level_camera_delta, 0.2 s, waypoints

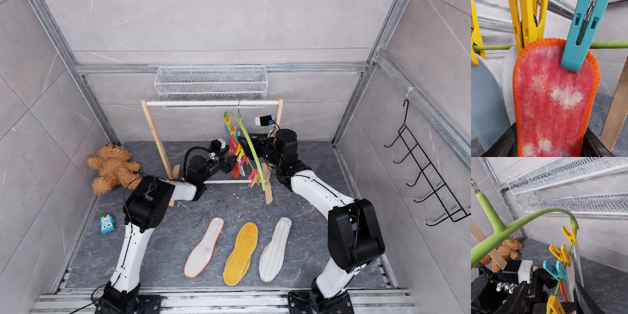R 36 590 606, -68 13 72, 72 29 63, 47. L -7 717 659, 75 -10 66, 66 -5 -75, 56. Camera 895, 0 75 66, 100 0 0

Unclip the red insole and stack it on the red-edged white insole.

R500500500500500500501 L489496495499501514496
